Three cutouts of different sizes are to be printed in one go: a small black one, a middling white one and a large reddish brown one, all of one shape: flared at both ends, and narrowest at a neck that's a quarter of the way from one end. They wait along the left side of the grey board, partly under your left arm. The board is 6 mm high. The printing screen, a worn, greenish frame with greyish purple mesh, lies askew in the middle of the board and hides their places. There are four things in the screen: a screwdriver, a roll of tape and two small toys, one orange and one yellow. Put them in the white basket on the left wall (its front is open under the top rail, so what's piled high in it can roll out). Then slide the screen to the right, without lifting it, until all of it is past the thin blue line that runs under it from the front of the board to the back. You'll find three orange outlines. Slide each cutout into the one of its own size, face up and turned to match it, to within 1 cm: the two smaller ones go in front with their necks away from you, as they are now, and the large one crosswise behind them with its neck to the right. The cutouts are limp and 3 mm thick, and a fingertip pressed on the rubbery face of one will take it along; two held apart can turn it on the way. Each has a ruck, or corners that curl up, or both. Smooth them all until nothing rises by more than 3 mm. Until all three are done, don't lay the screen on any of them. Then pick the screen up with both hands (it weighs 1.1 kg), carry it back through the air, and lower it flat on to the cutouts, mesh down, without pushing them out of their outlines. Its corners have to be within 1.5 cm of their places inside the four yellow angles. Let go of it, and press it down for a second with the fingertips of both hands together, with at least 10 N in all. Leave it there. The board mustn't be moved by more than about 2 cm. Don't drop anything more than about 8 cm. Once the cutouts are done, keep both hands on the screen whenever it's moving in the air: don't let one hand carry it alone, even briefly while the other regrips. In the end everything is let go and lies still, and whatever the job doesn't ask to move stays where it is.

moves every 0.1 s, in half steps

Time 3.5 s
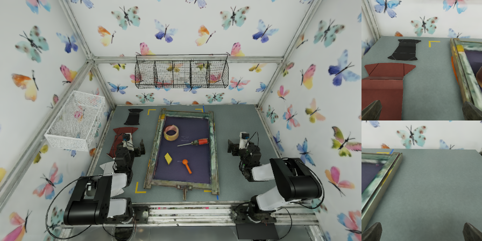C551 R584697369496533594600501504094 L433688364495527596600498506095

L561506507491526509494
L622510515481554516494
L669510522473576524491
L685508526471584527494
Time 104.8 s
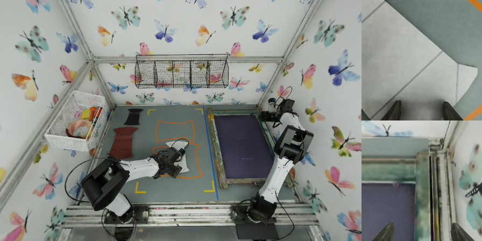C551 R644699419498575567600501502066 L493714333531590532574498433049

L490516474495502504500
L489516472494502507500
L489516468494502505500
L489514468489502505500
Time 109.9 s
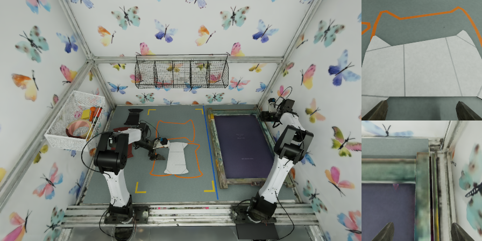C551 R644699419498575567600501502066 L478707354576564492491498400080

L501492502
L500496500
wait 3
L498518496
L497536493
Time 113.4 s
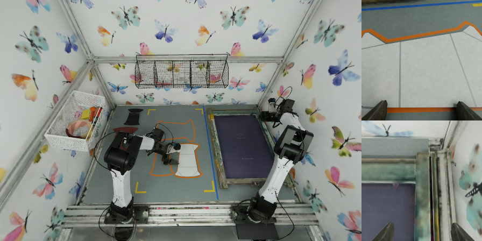C551 R644699419498575567600501502066 L498715350580559492490500401080

L512518492499496512500
L507514492499496512500
L501510493499496512500
L499506494499496512500
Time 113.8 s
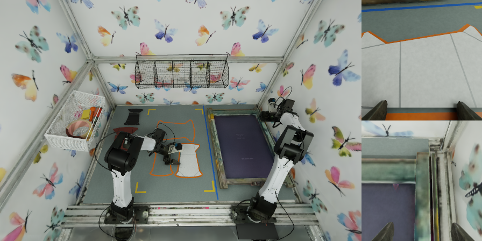C551 R644699419498575567600501502066 L499715350579560492491499400080

L498506492501498511500
L497506493500498509500
L497506495500498509500
L497506495502498508500
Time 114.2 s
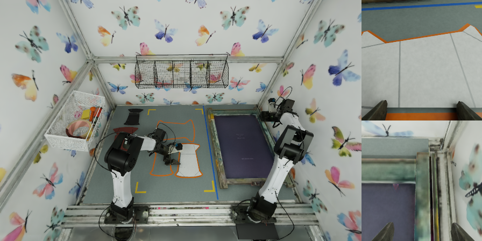C551 R644699419498575567600501502066 L499715350579561492491499400080

L497506495502498508500
L497506495502498508500
L498506496501500506500
L499506498
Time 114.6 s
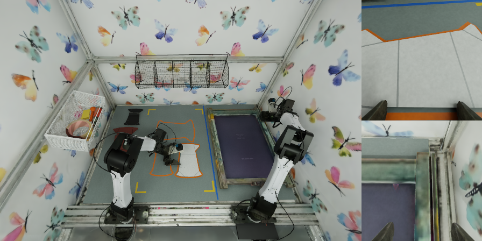C551 R644699419498575567600501502067 L499715349578563493491499400080

L499506498
L500506500
L500504500
L500504500
L500504500
L500504500
L500504500
L500504500
L498504501
L500504500
L500504500
L494496501
L490488502
L490464502
L492440502
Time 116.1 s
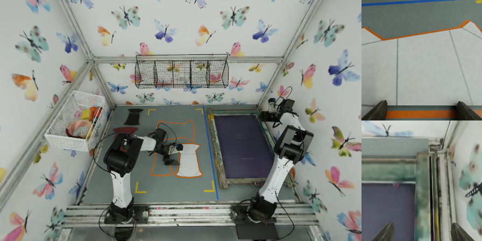C551 R644699419498575567600501502066 L498714349575565492491498400080

L495424503
L501412506503500492500
L487418524503482492500
L471428533499466494500
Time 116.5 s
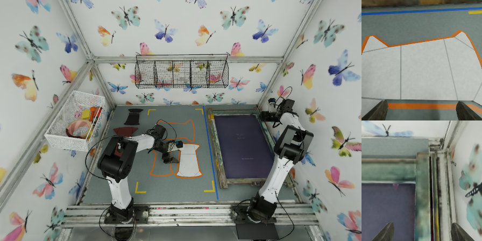C551 R644699419498575567600501502066 L497706349574567494494498400080

L423438567493422494495
L382446593489386494495
L374456595488380493495
L390460594494388492500
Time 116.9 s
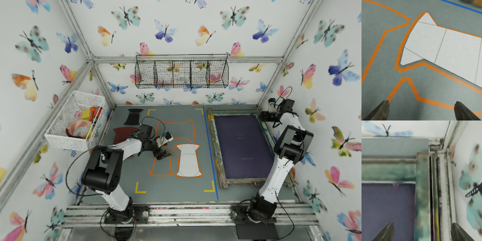C551 R644699419498575567600501502067 L480701358566570526543492410076

L404464583496400491500
L405470576498406492500
L370474577496388495492
L340480578495372498492
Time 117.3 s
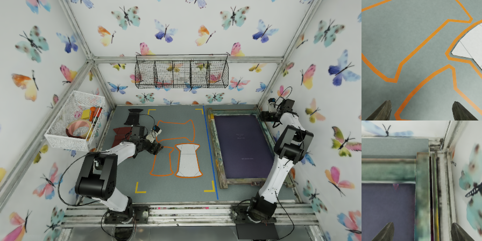C551 R644699419498575567600501502067 L463701367544575549582489443070

L318486574494358501491
L311492569495352503495
L315500563494352505493
L317506562493352508495
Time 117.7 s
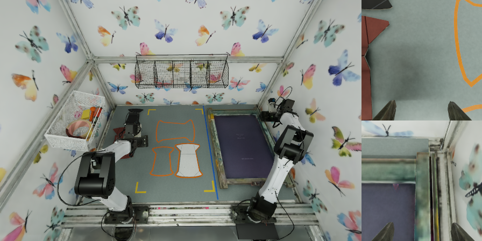C551 R644699419498575567600501502067 L437704375500581558599493510061

L326514558491356509492
L333518550490362511494
L358510551494384510494
L380504554499406507500
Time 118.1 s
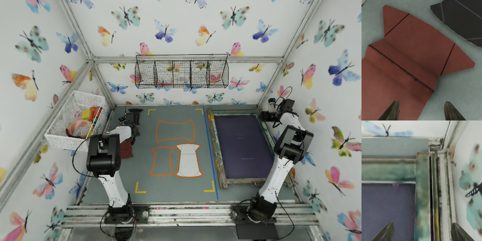C551 R644699419498575567600501502067 L415707386463584540575502566053

L416492553505440502500
L445484552511466499500
L469486532510482498500
L480492518508490498500
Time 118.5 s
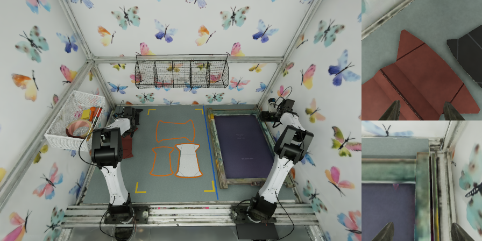C551 R644699419498575567600501502067 L409706393455582535563501578052

L484498508505492497500
L484500508505494497500
L484500508505494497500
L485500509505494497500
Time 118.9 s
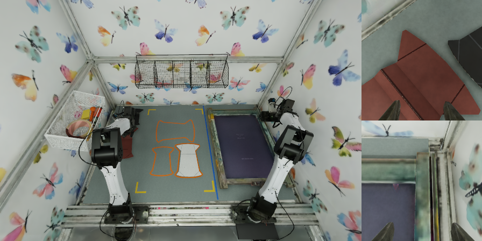C551 R644699419498575567600501502067 L408706393455582534562501579052

L486500509505494497500
L492498511506496499500
L499496512
L501494511
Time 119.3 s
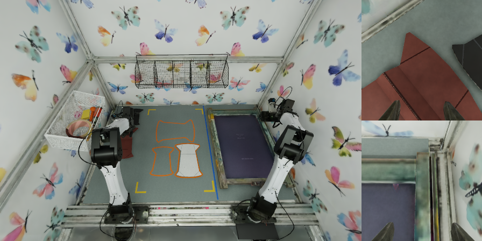C551 R644699419498575567600501502067 L406706393454582534560500580052

L502494508
L502498504
hold
hold
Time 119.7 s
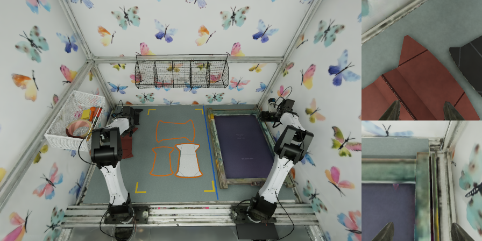C551 R644699419498575567600501502067 L406705394454582536560499580052

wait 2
L502512499
L502522499
L501532497
L502540495
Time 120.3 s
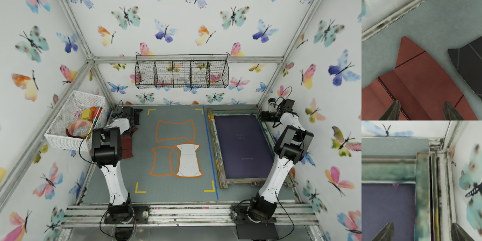C551 R644699419498575567600501502067 L406707395454581537560498580052

L502542490
L502538490
L503534492
L505530491
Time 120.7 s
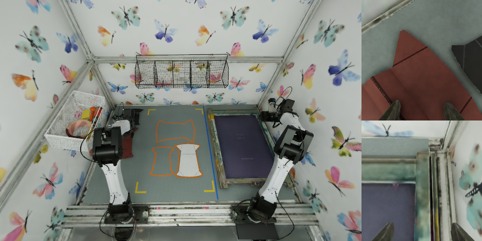C551 R644699419498575567600501502067 L406711395454581537560498580052

L506534489
L507538486
L506540484495500498500
L507540481492500497500
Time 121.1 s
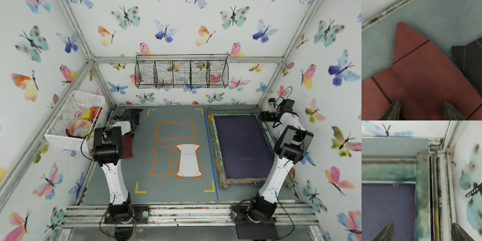C551 R644699419498575567600501502067 L406712396454580538560496580052

L506534480492500497500
L506530480490502498500
L508528479490502498500
L508528479490502498500
